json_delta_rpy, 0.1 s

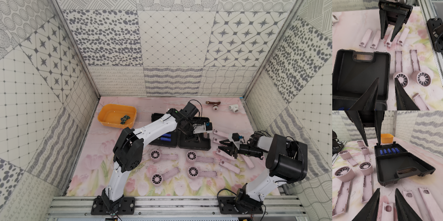R 281 -261 92, 37 88 -31, 92 -39 -1, 29. L 291 -118 151, -5 -61 -79, -100 8 0, 35. Camera -120 62 886, 64 -1 -77, -1 -100 1

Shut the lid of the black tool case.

{"right": {"grip": 0.33}, "left": {"position": {"x": -3.7, "y": -9.1, "z": -8.9}, "rotation": {"roll": 0.2, "pitch": 0.1, "yaw": -0.8}, "grip": 0.38}}
